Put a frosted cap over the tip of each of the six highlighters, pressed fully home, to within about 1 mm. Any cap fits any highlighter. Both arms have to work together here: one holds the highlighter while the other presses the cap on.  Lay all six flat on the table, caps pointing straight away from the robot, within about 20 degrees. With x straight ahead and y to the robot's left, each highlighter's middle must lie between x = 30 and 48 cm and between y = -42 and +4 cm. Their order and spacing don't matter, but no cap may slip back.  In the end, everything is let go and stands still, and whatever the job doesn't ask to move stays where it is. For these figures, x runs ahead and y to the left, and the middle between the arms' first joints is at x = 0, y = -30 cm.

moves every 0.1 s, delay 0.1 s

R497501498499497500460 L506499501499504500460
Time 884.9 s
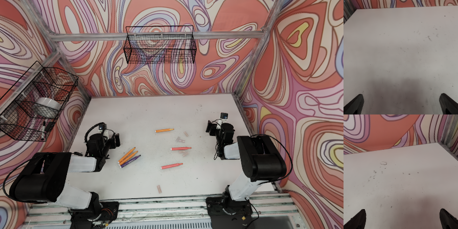C551 R566676378505533594599507492091 L407685361486546587599507513091

R493501496498494500460 L512499502498507500460
R484503492495486499464 L526498504497515499463
R477503488493479499484 L537495507496521499483
R473503485492475499492 L545491510497526499491
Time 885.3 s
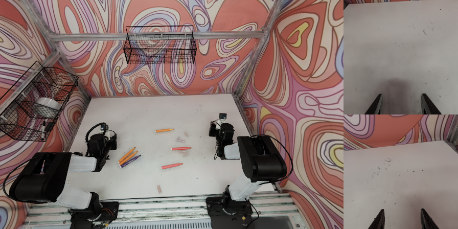C551 R563677377499536593600506499041 L410687360492551586600506506040

R471505483491473498500 L548490510497528500500
R467508481490471497500 L549493508496529500500
R466508481490470497500 L550495506495530501500
R467504483491470497500 L550497505494530501500
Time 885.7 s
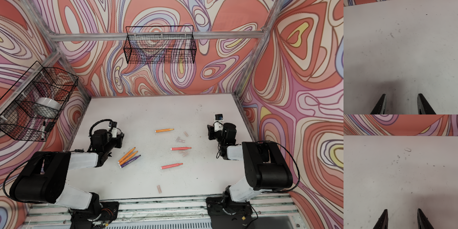C551 R554680371475545586597505525037 L425684364517554582597504477036

R468501484492470496500 L550501503493530502500
R468500483493470496500 L550503502492530502500
R468501481493470495500 L549504501492530503500
R469503480493471495500 L548503500493531503500
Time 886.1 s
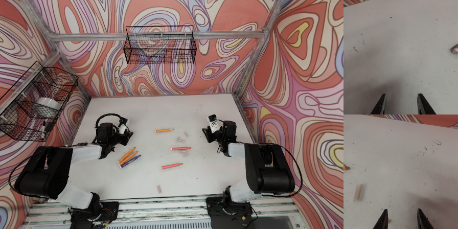C551 R546681368456553572587504550037 L439684367538559571587503451036

R468502479493470495500 L548503499493531504500
R468502478493470494500 L547503498493531504500
R465503477493469494500 L548503497493531504500
R465505475492470494500 L547504496493531504500
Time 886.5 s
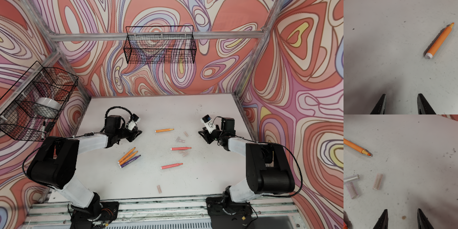C551 R539680364444560557571500570037 L453684370554565554570502428036

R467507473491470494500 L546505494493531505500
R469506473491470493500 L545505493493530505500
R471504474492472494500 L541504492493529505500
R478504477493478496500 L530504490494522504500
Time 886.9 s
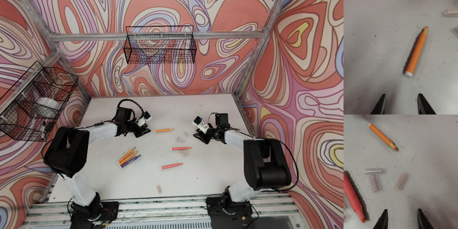C551 R531681360437568538550498587037 L467684372563570535547502412036

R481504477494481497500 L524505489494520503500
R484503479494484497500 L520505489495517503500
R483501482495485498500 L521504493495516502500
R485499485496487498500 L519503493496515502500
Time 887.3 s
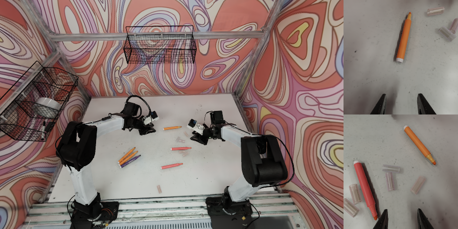C551 R526682356435572526535498594037 L473685372564573523533501405036

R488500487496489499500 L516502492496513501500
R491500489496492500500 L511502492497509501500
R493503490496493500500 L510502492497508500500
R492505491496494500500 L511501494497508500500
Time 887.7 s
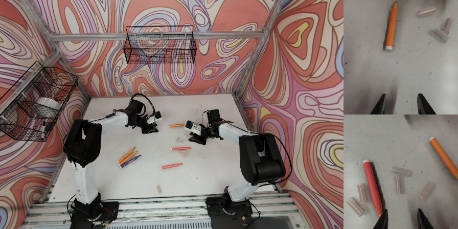C551 R524682354435574520528498596037 L476685371564575516525500403036

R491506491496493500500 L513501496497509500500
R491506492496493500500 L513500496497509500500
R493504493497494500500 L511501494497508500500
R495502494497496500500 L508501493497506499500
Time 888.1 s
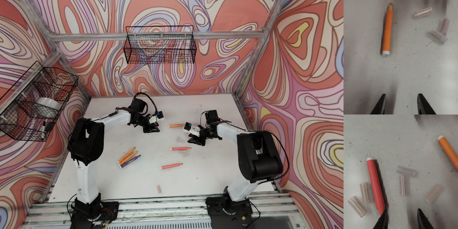C551 R523685353435575516523499597037 L479685372564576513519500402036

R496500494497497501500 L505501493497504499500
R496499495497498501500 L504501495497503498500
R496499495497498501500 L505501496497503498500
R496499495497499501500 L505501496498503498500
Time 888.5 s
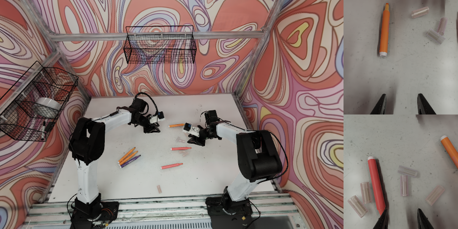C551 R522685352435575515522499598037 L479685371564576511518499402036

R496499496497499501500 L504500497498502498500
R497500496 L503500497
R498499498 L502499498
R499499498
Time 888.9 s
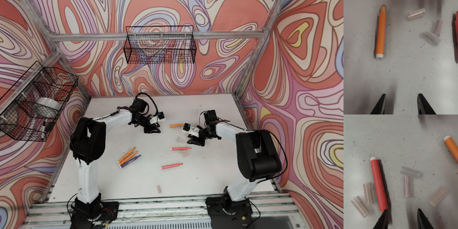C551 R522685352436575513521501598037 L480685371565575508516497401036

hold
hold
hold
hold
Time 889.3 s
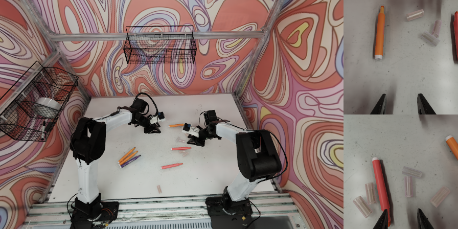C551 R522685351435575512521502598037 L480685370566575508516497401036

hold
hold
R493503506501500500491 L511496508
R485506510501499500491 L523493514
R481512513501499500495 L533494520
